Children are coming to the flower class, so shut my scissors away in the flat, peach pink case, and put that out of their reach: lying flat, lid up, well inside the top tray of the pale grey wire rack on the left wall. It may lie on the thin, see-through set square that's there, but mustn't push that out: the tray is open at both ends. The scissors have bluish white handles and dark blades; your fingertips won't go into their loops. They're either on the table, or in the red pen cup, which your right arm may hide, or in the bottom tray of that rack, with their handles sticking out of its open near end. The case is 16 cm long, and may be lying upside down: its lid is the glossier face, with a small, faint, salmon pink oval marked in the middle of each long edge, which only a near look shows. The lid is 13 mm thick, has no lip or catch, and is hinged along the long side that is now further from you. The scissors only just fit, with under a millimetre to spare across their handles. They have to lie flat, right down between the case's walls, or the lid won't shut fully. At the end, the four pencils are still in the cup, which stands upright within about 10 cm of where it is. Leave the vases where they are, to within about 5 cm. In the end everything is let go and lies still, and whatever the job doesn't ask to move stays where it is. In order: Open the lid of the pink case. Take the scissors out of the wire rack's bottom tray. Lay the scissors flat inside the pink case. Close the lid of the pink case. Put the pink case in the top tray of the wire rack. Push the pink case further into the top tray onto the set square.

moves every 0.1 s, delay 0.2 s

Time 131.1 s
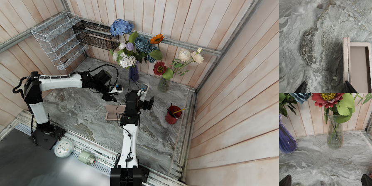C554 R510655359543532585588507453094 L458686371555584501500501400051

L466491511510492497500
L467494513510491497500
L466493514512491497500
L458493514513490497500
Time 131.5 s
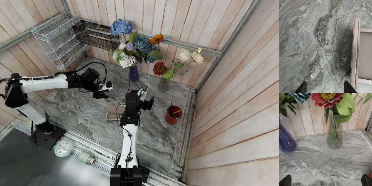C554 R510655359543532585588507453094 L444681375556582515510511401050

L467489513512492496500
L468488514512492496500
L466491514512492497500
L458494514513491497500
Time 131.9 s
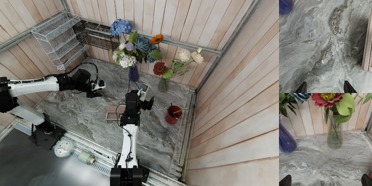C554 R510655359543532585588507453094 L432680379555579528520520404050

L466493511511493498500
L467491512512493497500
L466492513513492497500
L458495513513491498500
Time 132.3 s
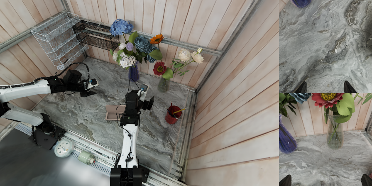C554 R510655359543532585588507453094 L421679382553575539529528408050

L466494511511493498500
L468492512512493498500
L466494512512493498500
L459495512513491498500
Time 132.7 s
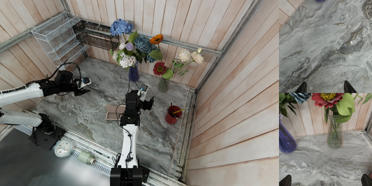C554 R510655359543532585588507453094 L409676386550568553539536416050

L467495510511493498500
L468493510512494498500
L467494511512494498500
L461495511513492498500
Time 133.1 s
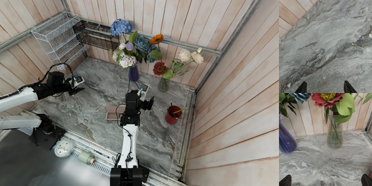C554 R510655359543532585588507453094 L397675390545562564548544424050

L471494508511495498500
L473493508511496498500
L471493509512496498500
L464495510513495498500
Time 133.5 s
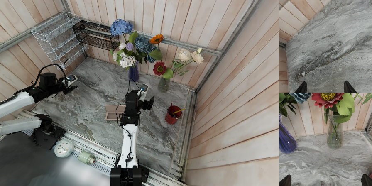C554 R510655359543532585588507453094 L384674394538554575557550435050

L474495507511497498500
L476493508512498498500
L474491509513497498500
L466492510514495498500
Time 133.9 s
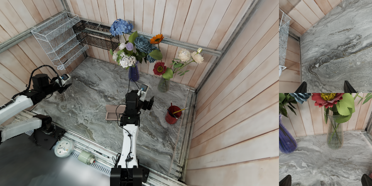C554 R510655359543532585588507453094 L371673398530547583564555446050

L474491508513497498500
L477490509513499499500
L476490512513499499500
L471493513512498499500
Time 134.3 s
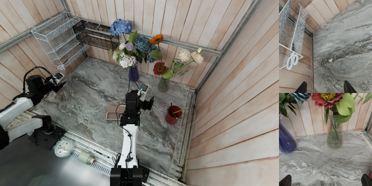C554 R510655359543532585588507453094 L360673401523540589569557457050

L471496517510500499500
L474496520509502500500
L485494516508504501500
L488489518508506501500
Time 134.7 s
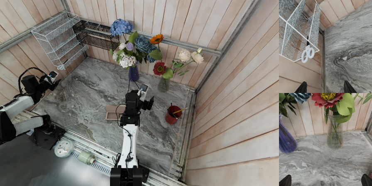C554 R510655359543532585588507453094 L347673406516533593574559466050

L489482519509506502500
L486484521509505502500
L493488513507505502500
L497490510506505502500
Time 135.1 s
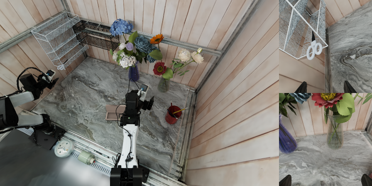C554 R510655359543532585588507453094 L340675412517531593574558467050

L497489509506504502500
L495490510505503502500
L495492509504503502500
L496493508504503502500
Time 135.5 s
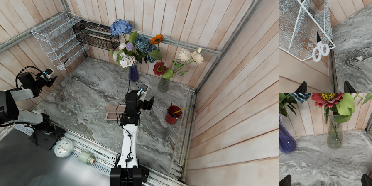C554 R510655359543532585588507453094 L337674416518529594574559467050

L497493507504503502500
L497494506504503502500
L497494506503503501500
L499494505504503501500
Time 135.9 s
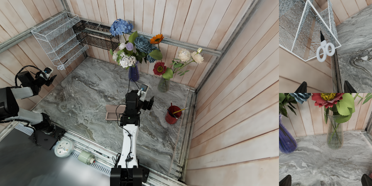C554 R510655359543532585588507453094 L334674418518529594574559468050

L501494503503503501500
L503494501503503502500
L503494501503503502500
L503494501503502501500
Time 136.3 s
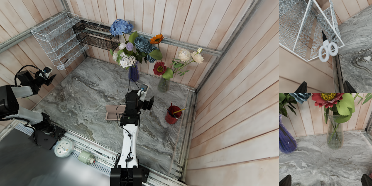C554 R510655359543532585588507453094 L333674419518528594574559468050

L503495500503502501500
L502496500
L502497500
hold
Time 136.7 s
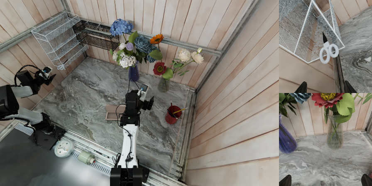C554 R510655359543532585588507453094 L333673420519527594573561468050

hold
hold
L500502499
L500502499
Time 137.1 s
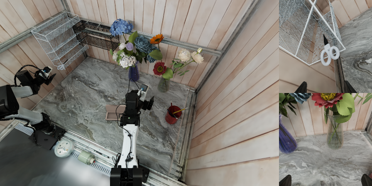C554 R510655359543532585588507453094 L334672420520526595572562468050

L500502499
L500502499
L500502499
L500502499
L500502499
L500502499
L500502499
L500502499
L500502499
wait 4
L500502503503501507500
L501504507506503515500
L501506510509504521500
L500506512510504525500
L500503513512504527500
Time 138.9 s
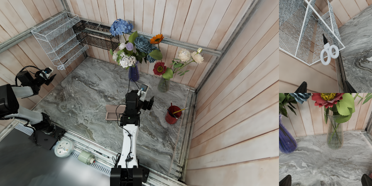C554 R510655359543532585588507453094 L334673420520525595569565468050

L501499514514505528500
L502499514515505529500
L502499514515504529500
L503498513515504529500
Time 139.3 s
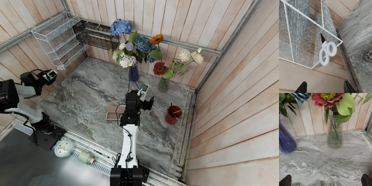C554 R510655359543532585588507453094 L333677423519521596548583472050

L502497513515504529500
L502498513515504529500
L502499514514505528500
L503498515514505527500
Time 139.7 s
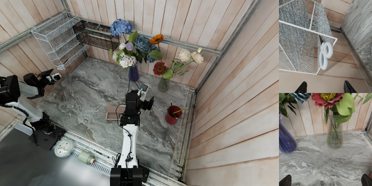C554 R510655359543532585588507453094 L333679426520516597526594479050

L504495516514505526500
L506490518513505520500
L507489519510504514500
L508490519507503509500
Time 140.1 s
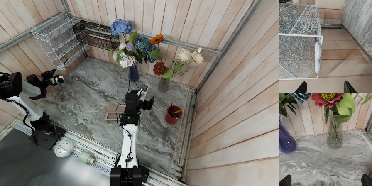C554 R510655359543532585588507453094 L333682430520512597499599488050

L507492517505502505500
L506496516503501503500
L504498515
L503498515
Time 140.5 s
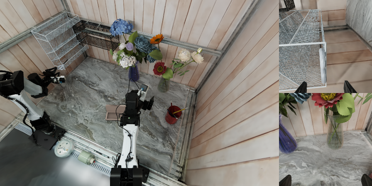C554 R510655359543532585588507453094 L334680434523508597489599495050

L503498515
L502499513
L502500510
L501501508
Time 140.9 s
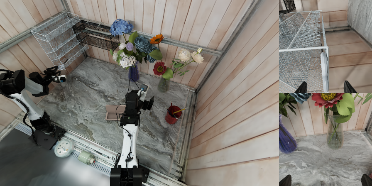C554 R510655359543532585588507453094 L335680436524507597488599496050

L501501507
L501501507
L502501507
L501501505
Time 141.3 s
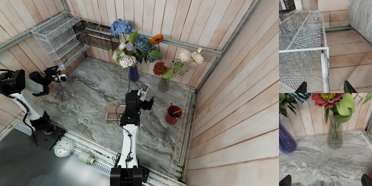C554 R510655359543532585588507453094 L335679437524506597488599496050

L501502503
L499502501
hold
hold
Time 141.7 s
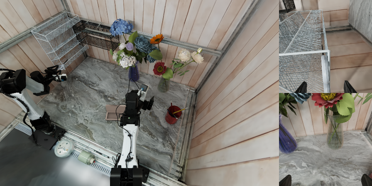C554 R510655359543532585588507453094 L336679439523506597488599497050

hold
hold
R493502502499493497460 L500500500500500499460
R486504504497485494460 L500500500500500499460
R479505505496479492461 L499497495500500499469
